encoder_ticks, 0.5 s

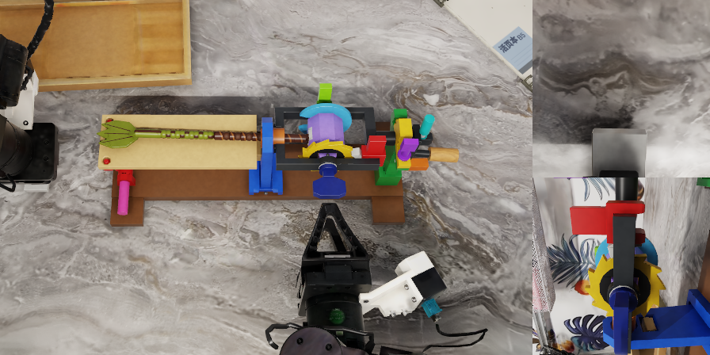R joints 76 87 17 47 73 112, 221 -88 126, 99 3 -12, -12 1 -99, 36. L joints -7 94 55 -37 -1 -9, 320 265 38, 24 -1 -97, 2 -100 1, 21. Camera -4 -6 834, 36 -2 -93, 1 -100 3
2916,3040,2247,2588,2874,3321,36,1963,3119,2670,1628,2032,1947,21

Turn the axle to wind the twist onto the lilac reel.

2917,3040,2236,2585,2885,3317,36,1963,3119,2670,1628,2032,1947,0
